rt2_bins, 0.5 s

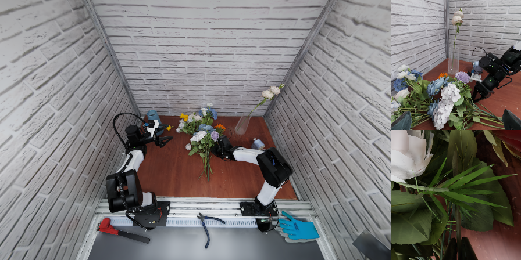R 362 -68 36, 48 38 -79, -31 -77 -56, 3. L 339 217 289, 40 -92 -1, -92 -40 2, 90. Camera -131 64 894, 63 0 -78, 1 -100 1

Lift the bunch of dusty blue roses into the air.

0 118 114 195 113 94 129 255 128 128 128 128 128 128 1
